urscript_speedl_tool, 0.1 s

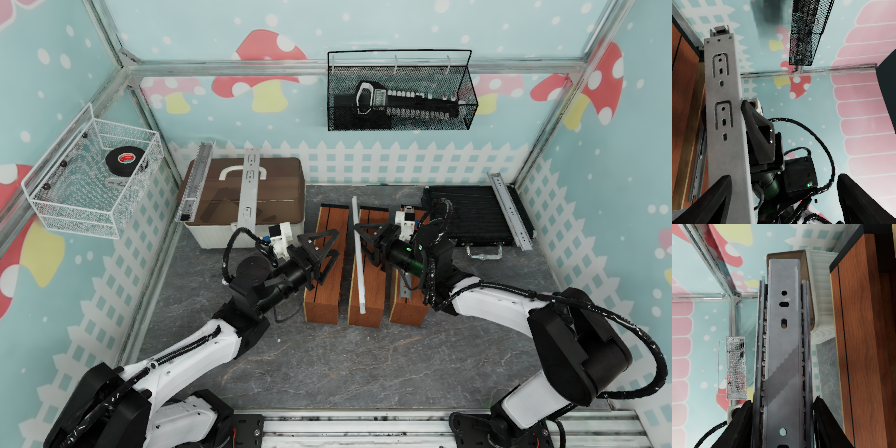R 63 658 499, -79 12 60, 10 99 -8, 41. L -2 597 424, 76 -7 64, -1 -100 -9, 72. Camera 873, 1 78 63, 100 -1 0

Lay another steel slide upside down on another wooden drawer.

speedl(in_tool([0.002, -0.141, -0.011, 0.42, 0.02, -0.14]), a=5) # right
rq_move(255) # right
speedl(in_tool([0.003, -0.010, 0.002, 0.00, 0.00, 0.00]), a=5) # left
rq_move(66) # left
